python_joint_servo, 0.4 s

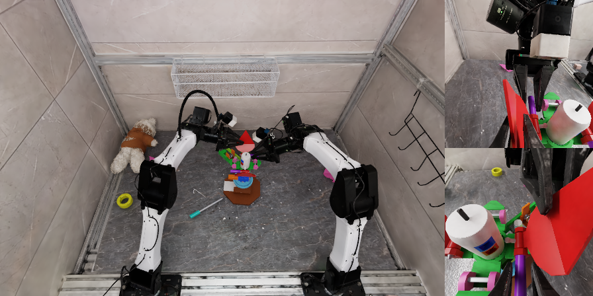R joints 14 117 101 -50 -54 -59, 424 -68 200, 6 85 -53, 100 -8 -1, 21. L joints -17 131 119 -34 74 40, 458 -8 243, -11 -97 -20, -99 9 10, 13. Camera -122 67 897, 64 -1 -77, -1 -100 0
right.servo_j([0.244, 2.047, 1.769, -0.867, -0.942, -1.037])
right.gripper.move(0.021)
left.servo_j([-0.301, 2.293, 2.073, -0.599, 1.288, 0.705])
left.gripper.move(0.013)

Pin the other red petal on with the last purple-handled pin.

right.servo_j([0.245, 2.033, 1.754, -0.846, -0.938, -1.026])
left.servo_j([-0.301, 2.293, 2.073, -0.595, 1.288, 0.705])
